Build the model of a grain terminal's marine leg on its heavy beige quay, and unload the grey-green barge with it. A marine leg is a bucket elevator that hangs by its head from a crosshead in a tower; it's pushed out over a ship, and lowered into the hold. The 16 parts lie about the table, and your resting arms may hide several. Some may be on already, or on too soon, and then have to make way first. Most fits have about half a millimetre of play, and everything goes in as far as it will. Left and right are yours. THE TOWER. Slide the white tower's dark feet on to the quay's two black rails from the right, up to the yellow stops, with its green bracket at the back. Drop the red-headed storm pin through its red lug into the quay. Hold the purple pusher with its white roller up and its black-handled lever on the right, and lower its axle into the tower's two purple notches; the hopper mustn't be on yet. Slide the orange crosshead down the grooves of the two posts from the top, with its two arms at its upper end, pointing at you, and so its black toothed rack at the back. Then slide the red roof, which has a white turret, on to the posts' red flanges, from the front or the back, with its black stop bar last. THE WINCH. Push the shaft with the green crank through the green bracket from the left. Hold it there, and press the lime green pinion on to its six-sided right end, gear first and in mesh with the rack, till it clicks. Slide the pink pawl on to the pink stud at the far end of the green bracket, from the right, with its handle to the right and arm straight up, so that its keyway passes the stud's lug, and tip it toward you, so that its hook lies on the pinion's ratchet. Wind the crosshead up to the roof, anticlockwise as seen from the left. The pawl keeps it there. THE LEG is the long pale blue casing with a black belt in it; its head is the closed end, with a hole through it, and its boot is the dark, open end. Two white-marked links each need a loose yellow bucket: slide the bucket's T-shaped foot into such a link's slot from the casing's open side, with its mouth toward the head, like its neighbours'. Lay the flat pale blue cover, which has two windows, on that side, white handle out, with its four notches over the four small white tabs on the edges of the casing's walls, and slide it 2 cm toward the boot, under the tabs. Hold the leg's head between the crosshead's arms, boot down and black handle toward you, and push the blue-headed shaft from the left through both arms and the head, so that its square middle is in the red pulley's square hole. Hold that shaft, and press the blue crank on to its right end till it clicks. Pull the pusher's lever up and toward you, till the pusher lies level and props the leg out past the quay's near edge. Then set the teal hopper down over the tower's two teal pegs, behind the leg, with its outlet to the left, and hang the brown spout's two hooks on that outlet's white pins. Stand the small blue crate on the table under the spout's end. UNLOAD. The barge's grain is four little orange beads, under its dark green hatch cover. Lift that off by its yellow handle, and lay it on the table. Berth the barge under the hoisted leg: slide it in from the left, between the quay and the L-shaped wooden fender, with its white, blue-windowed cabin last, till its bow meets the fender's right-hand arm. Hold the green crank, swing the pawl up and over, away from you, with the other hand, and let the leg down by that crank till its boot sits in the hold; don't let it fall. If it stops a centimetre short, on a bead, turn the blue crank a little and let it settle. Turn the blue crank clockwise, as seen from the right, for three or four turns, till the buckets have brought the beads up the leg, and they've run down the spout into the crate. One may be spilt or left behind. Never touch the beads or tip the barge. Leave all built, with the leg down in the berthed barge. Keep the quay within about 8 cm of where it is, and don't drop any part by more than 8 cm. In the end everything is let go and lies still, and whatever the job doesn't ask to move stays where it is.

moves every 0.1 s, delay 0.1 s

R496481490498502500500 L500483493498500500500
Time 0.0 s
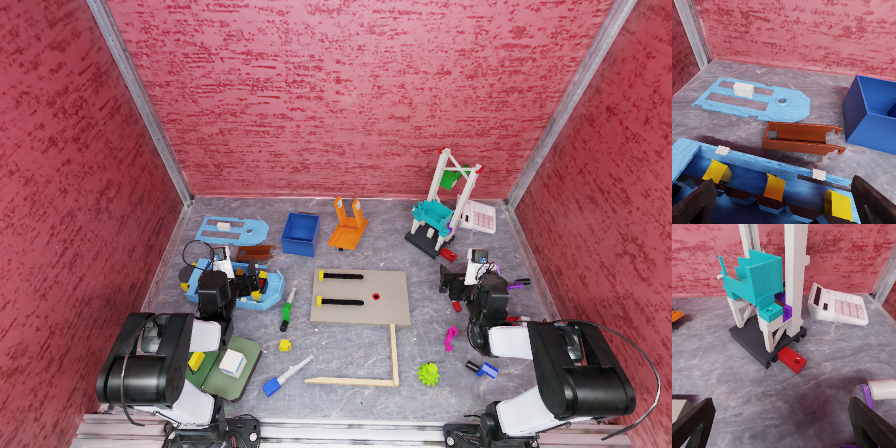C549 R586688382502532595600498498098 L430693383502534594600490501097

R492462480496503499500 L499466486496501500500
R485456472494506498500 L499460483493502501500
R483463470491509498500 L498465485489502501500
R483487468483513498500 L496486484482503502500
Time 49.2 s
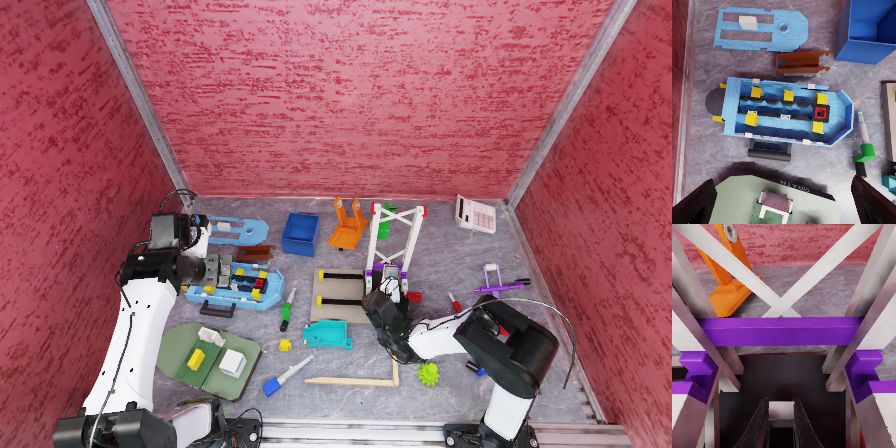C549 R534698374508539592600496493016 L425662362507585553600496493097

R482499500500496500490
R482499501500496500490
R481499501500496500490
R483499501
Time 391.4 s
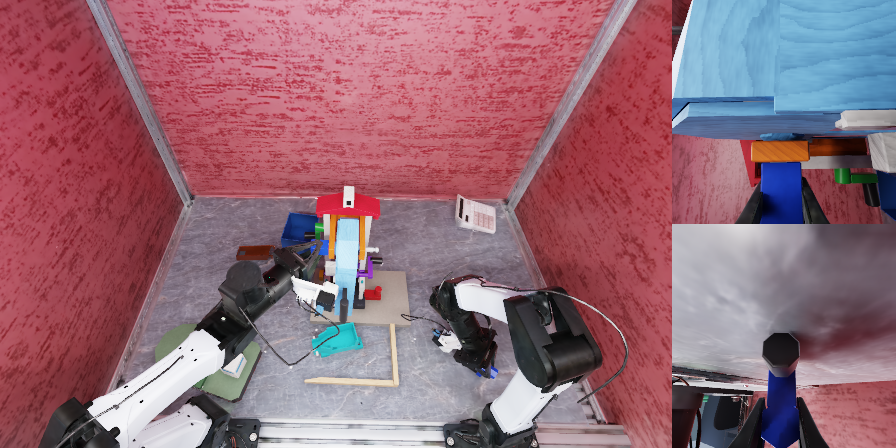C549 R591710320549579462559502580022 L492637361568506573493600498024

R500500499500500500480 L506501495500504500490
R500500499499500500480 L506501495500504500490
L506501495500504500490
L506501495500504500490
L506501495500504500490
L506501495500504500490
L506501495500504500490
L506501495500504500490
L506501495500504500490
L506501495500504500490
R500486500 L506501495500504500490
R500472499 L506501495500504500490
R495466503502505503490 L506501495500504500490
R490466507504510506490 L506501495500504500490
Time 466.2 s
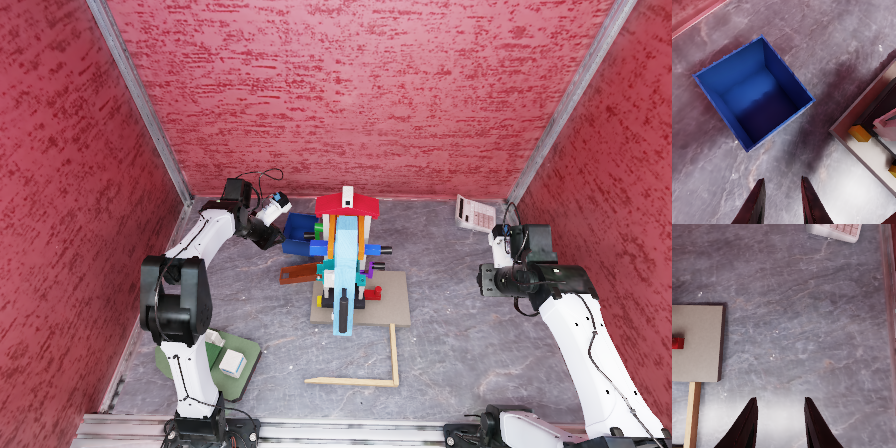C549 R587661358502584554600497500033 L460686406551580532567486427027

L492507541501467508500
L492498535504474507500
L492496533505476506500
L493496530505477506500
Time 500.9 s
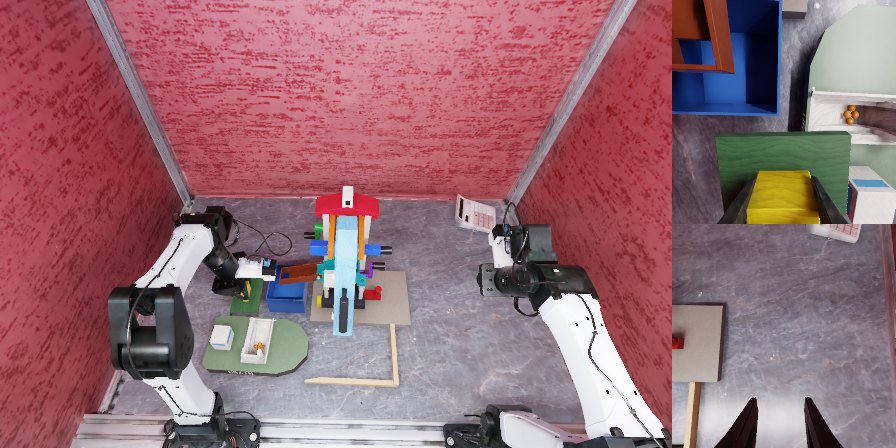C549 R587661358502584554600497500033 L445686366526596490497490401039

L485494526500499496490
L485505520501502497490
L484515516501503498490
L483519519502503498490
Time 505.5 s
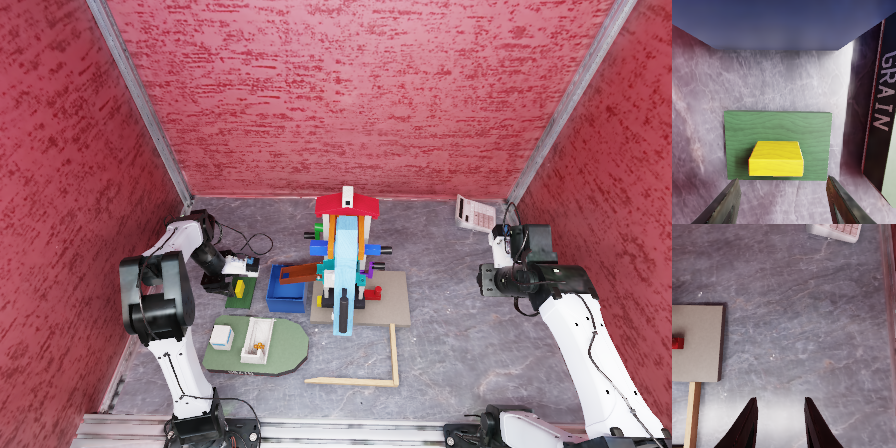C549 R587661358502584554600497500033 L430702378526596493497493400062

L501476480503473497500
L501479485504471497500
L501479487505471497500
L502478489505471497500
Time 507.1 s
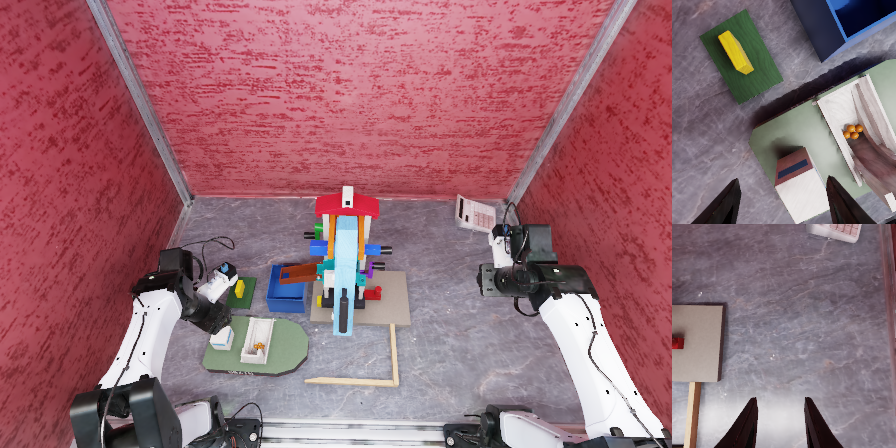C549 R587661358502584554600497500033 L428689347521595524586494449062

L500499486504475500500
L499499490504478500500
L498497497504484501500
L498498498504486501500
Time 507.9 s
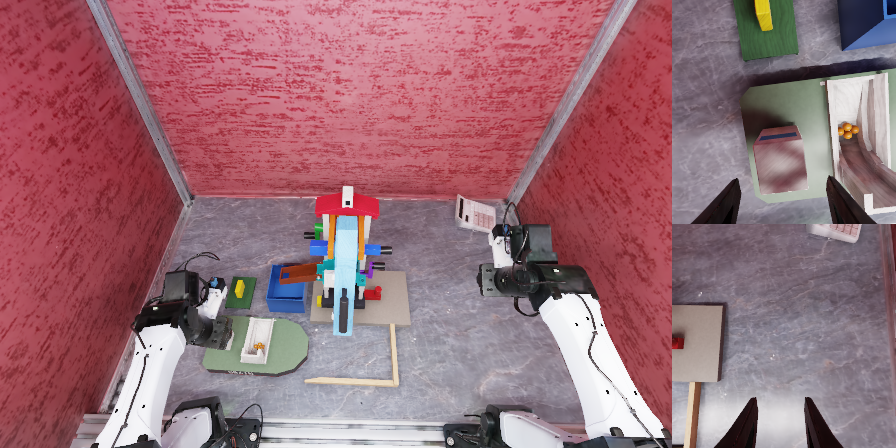C549 R587661358502584554600497500033 L428691337512595529598494480062

L500498496503490501500
L499497497503492501500
L499496500503494501500
L498496502503496502500
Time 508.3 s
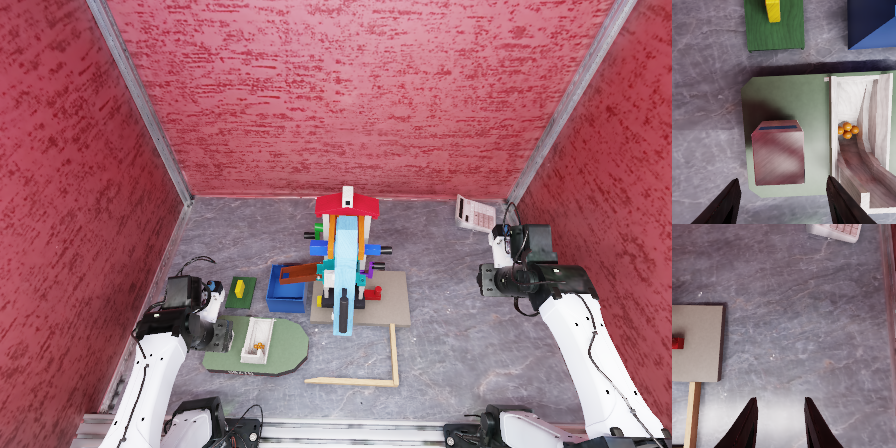C549 R587661358502584554600497500033 L428692334510595530599494487062

L499496503503498502500
L499496503503498502500
L499496503504499501500
L499496503503499501500
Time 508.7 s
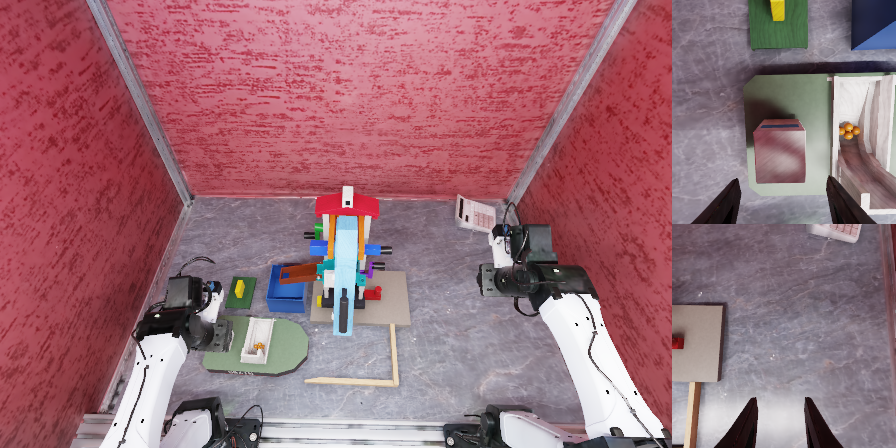C549 R587661358502584554600497500033 L428692334509595531599494489062

L499497503
L499498503
L500499503
L500499503
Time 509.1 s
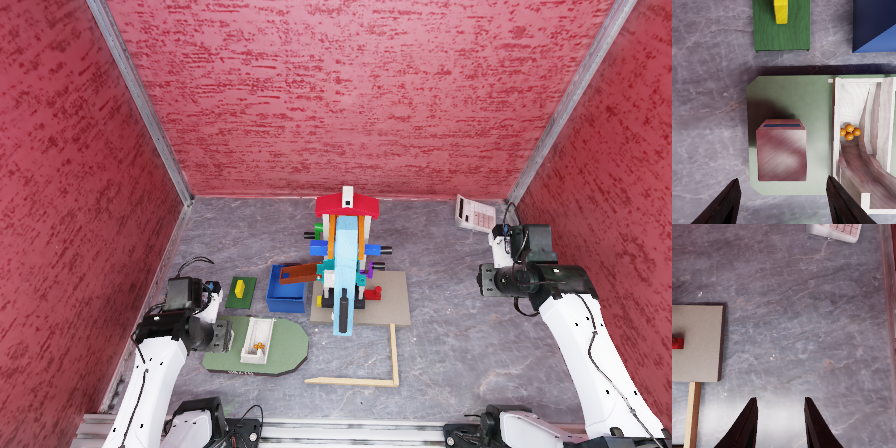C549 R587661358502584554600497500033 L428691334508594532599495490062

L500499503
hold
hold
hold
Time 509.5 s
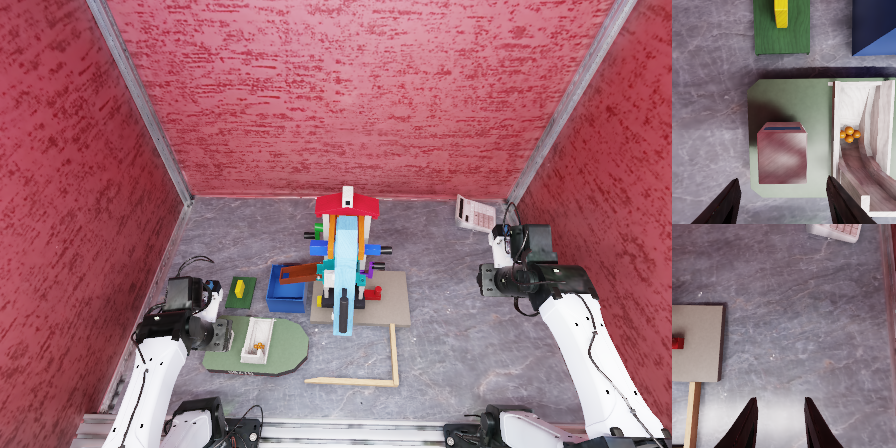C549 R587661358502584554600497500033 L428691335508594533599495490062

hold
L500509504
L500519507501501500500
L500527509
L501529510
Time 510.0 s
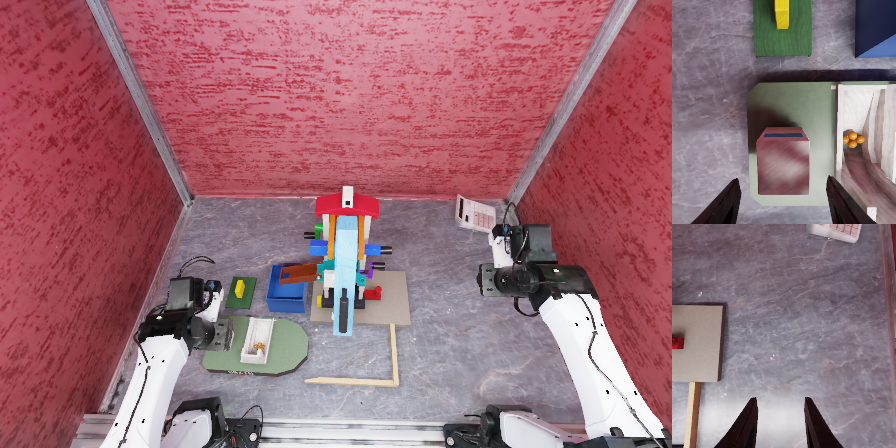C549 R587661358502584554600497500033 L428694336508594533599495490062

L501519512
L500511512503501500500
L500504509503500500500
L500502505
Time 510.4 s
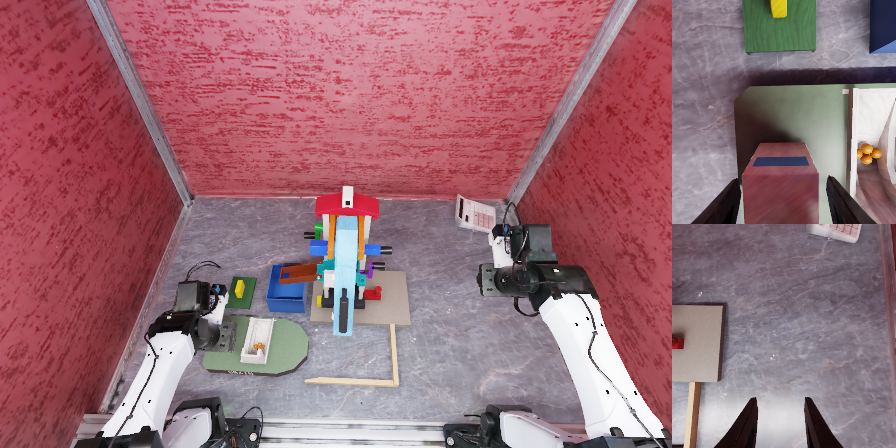C549 R587661358502584554600497500033 L428701338508594532599495489062

L500502501
L501503499
L501503498
L501503497
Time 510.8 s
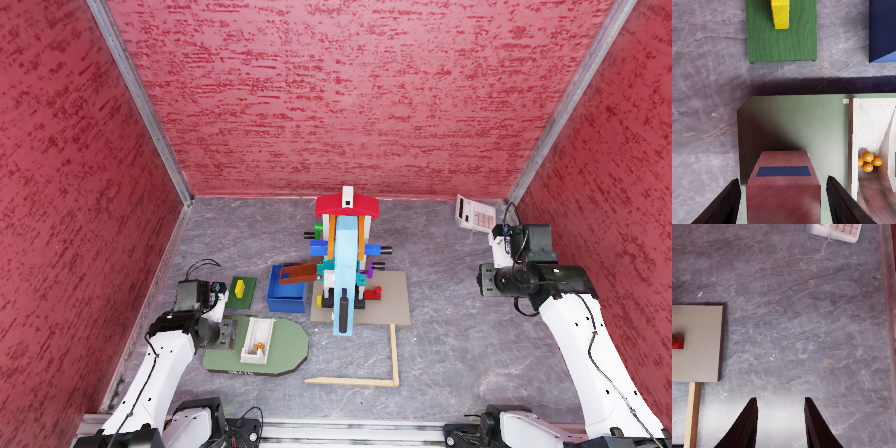C549 R587661358502584554600497500033 L428700339508594534599496489062

L501503497
L501501498
L500500499500500500460
L500500500500500500460
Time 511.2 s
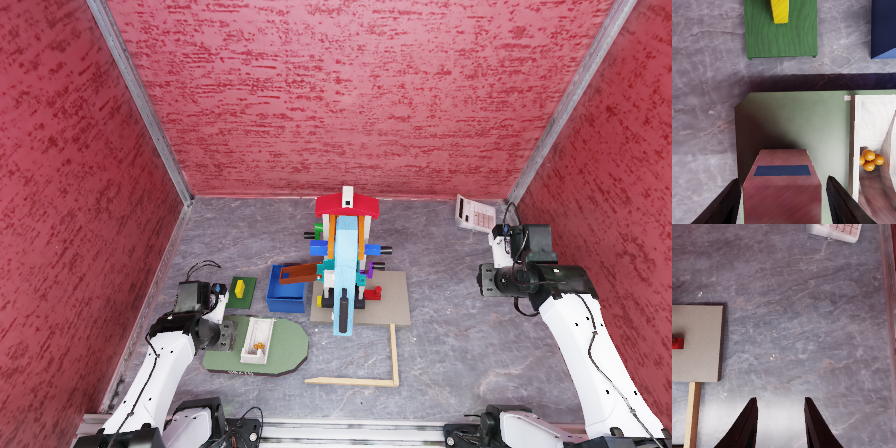C549 R587661358502584554600497500033 L428701339508594533599495489062

L500500500500500500460
L500500500500500500462
L500500500500500500462
L500500500500500500462
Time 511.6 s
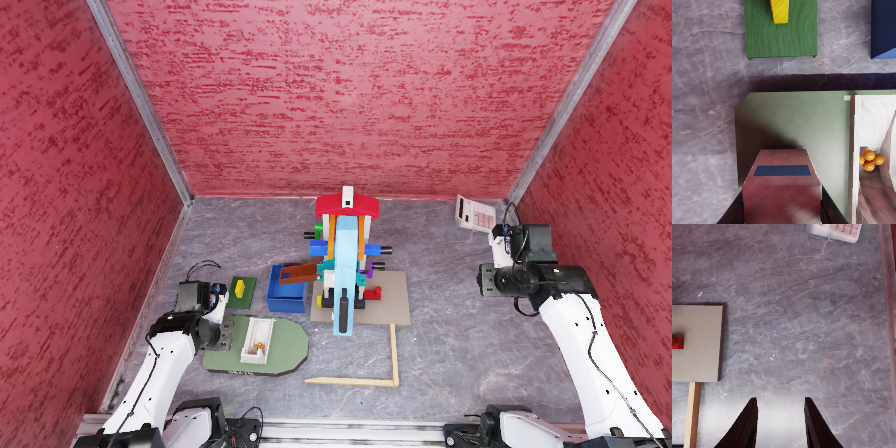C549 R587661358502584554600497500033 L428701339508594533599495489040

L508500500500499500490
L515499500500498500490
L521499499
L519499499500496500490
L515499499500495500490
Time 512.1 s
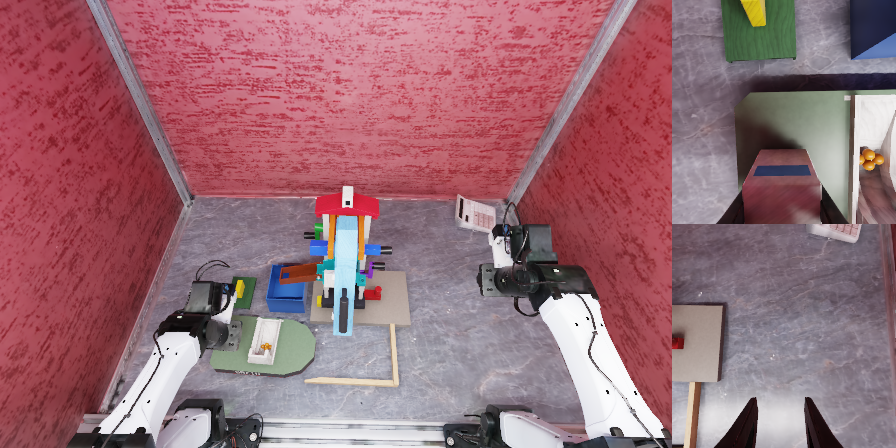C549 R587661358502584554600497500033 L433701339509594533599495487040

L507499499500495500490
L505499499500496500490
L505499499500496500490
L507499499
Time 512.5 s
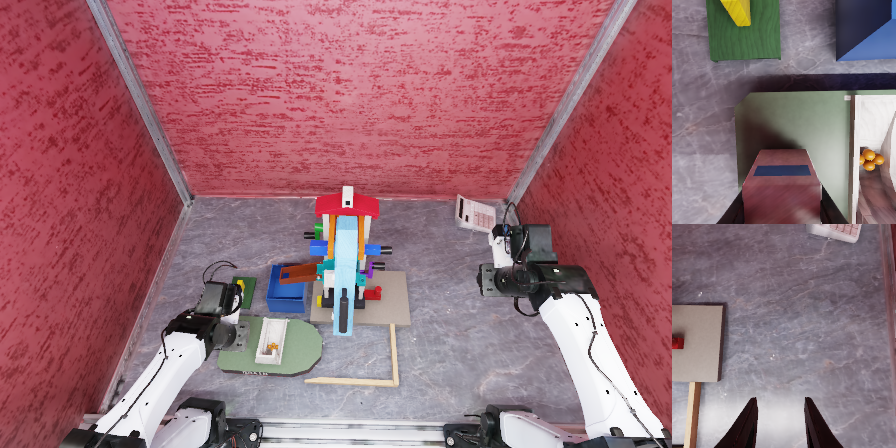C549 R587661358502584554600497500033 L437701338508594533599496489040

L508499500
L507499500
L507499500
L505499501
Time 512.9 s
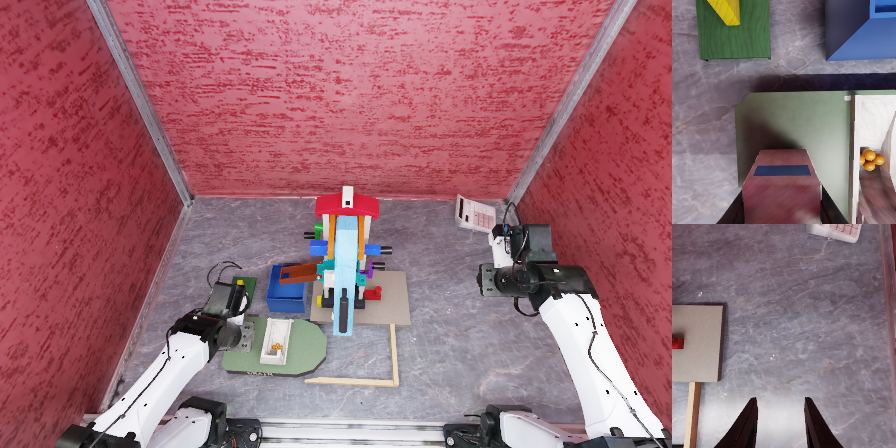C549 R587661358502584554600497500033 L440701338508594534599496489040

L502499501
hold
hold
hold
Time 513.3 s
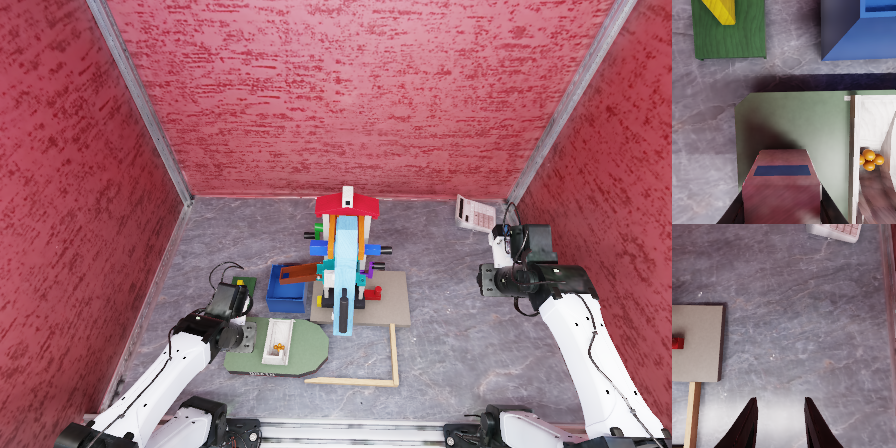C549 R587661358502584554600497500033 L441701338508594534599496490040

hold
hold
hold
hold
hold
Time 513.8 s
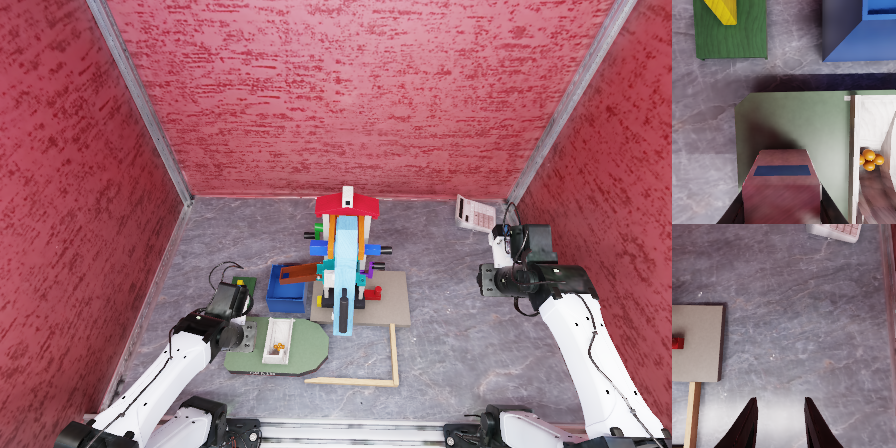C549 R587661358502584554600497500033 L441701338507594534599496491040

hold
hold
hold
L508498500
L517497500
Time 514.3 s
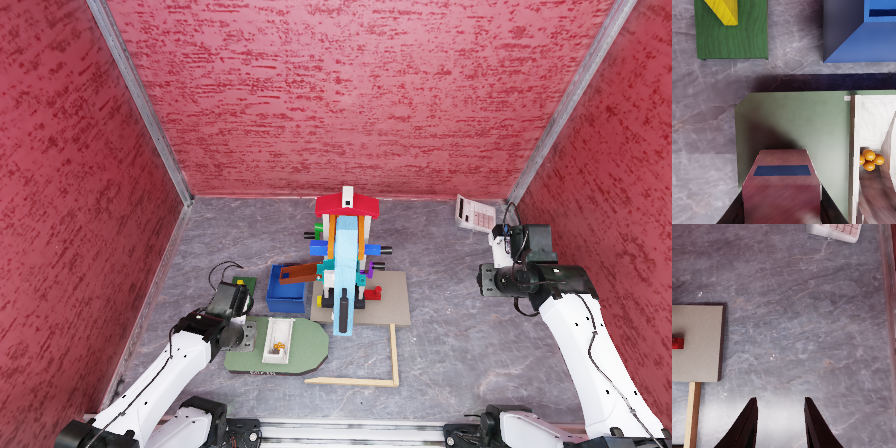C549 R587661358502584554600497500033 L441701338507594534600496492040

L524497500
L525497500
L524497500
L524497501
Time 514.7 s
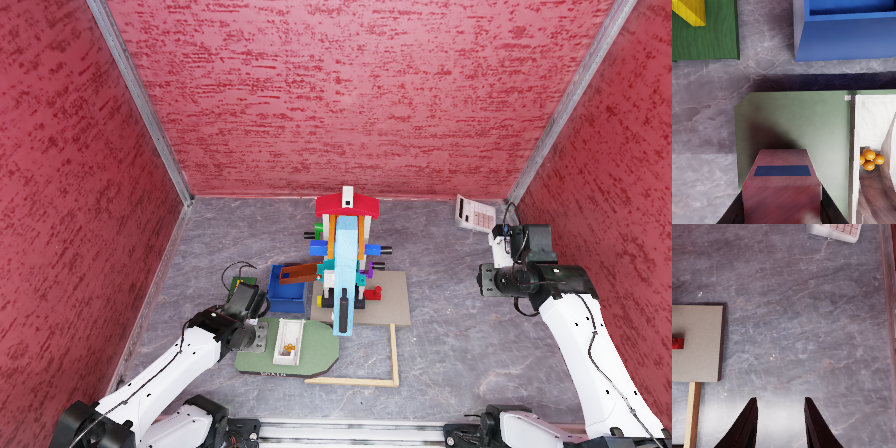C549 R587661358502584554600497500033 L449701338508594533599496489040

L524497501501497500490
L524497501
L525497500
L525497500
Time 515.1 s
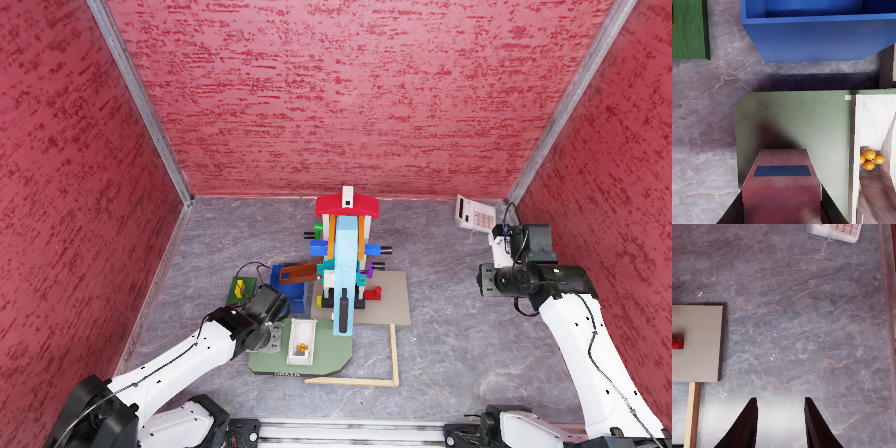C549 R587661358502584554600497500033 L457701337507594532599496491040

L523497501501499496520
L522497501501499491520
L522497501501500486518
L525496502502500482500
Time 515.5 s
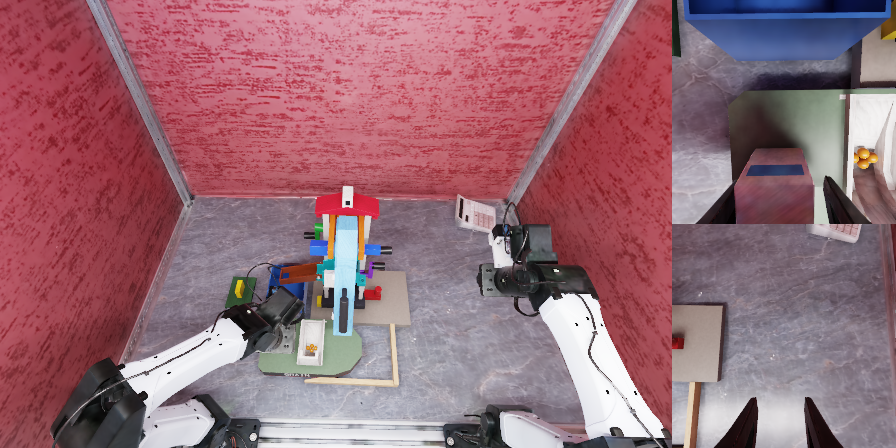C549 R587661358502584554600497500033 L463701337510594532599492492058

L526497501502501482500
L527497500502501482500
L526498500501502485500
L526498500501502488500
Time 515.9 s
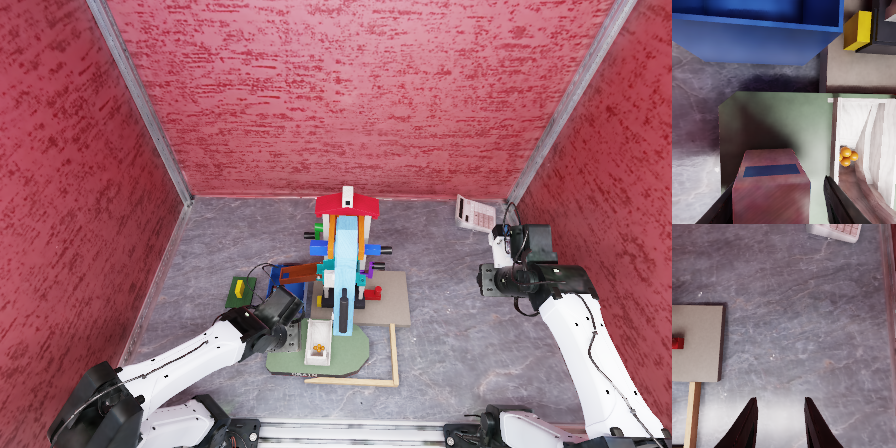C549 R587661358502584554600497500033 L469701337523592533597478494058

L520499500502502491500
L518500500501502494500
L515500500501502496500
L515501500501502497500
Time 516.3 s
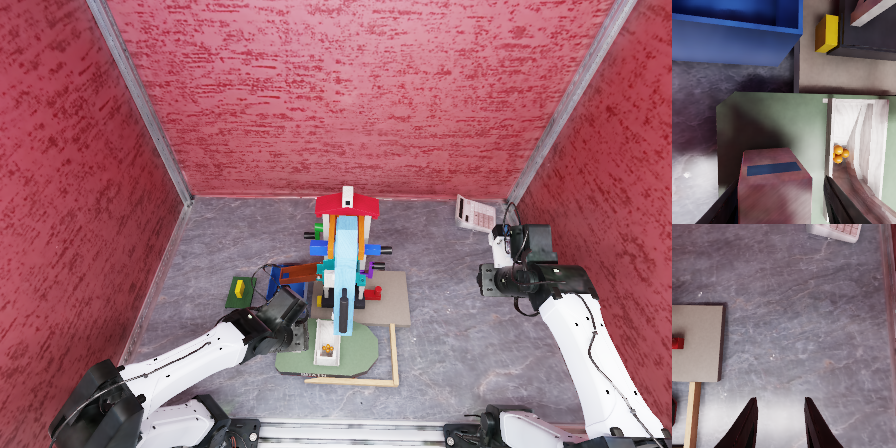C549 R587661358502584554600497500033 L474701337529590533596471494058

L512499501502501497500
L513497503503501497500
L513496503503501497500
L515496503503501498500
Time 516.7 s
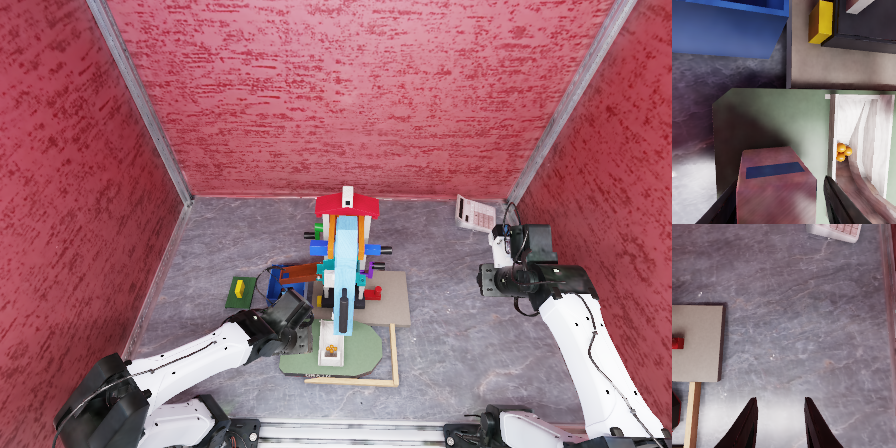C549 R587661358502584554600497500033 L476702336530590531595471494058

L515495504503501498500
L513493506503501497500
L509493507503501497500
L507493507504501497500
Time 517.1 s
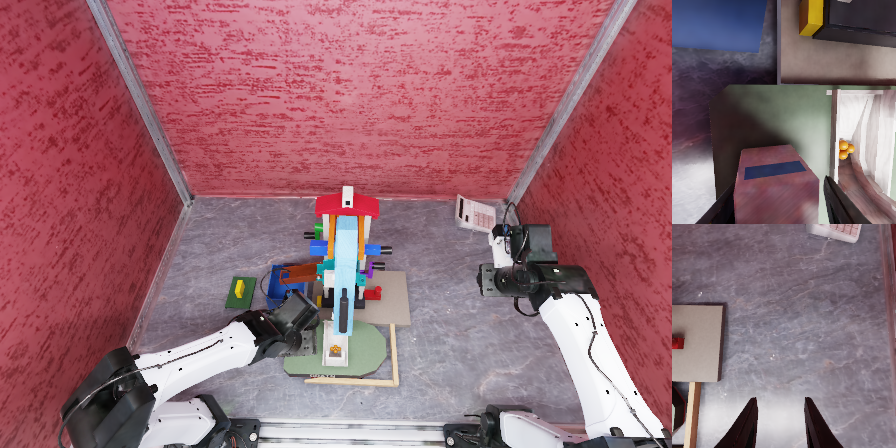C549 R587661358502584554600497500033 L479703335529591530596471494058

L507493506504501497500
L507493506504501497500
L507493506504501498500
L506493506503502498500
L505494505503501498500
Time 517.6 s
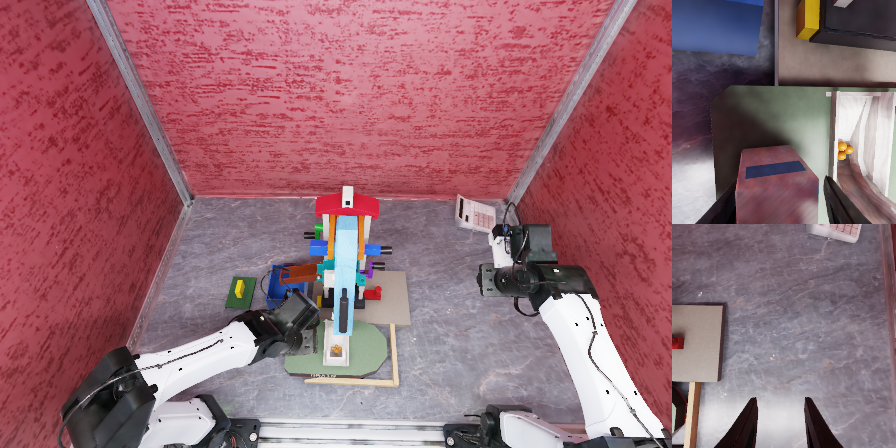C549 R587661358502584554600497500033 L479703336530590531595470494058

L503496503
L501499501
hold
L502499500
